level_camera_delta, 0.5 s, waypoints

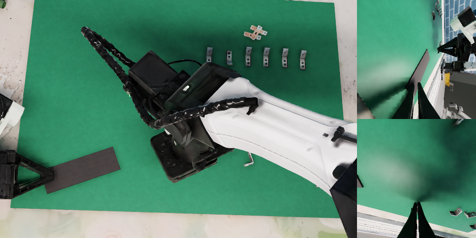R 76 828 217, 2 100 -2, 89 -1 45, 1. L -141 835 192, 85 52 11, 53 -83 -17, 6. Camera 854, 7 94 32, 100 -7 0

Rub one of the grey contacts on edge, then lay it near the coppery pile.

R417468508500519507499 L490521487491497510501
